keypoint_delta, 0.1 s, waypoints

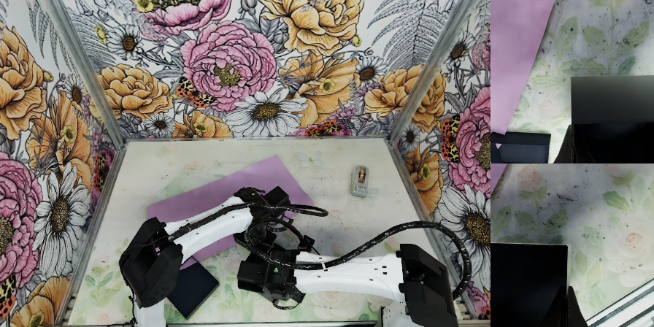R 121 799 266, 24 89 39, 84 2 -54, 2. L 26 797 344, 4 100 1, 83 -3 -55, 2. Camera 894, 0 77 64, 100 0 0

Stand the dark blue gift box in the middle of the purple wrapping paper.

R501490499498501499491501505 L497490499500499505507499499
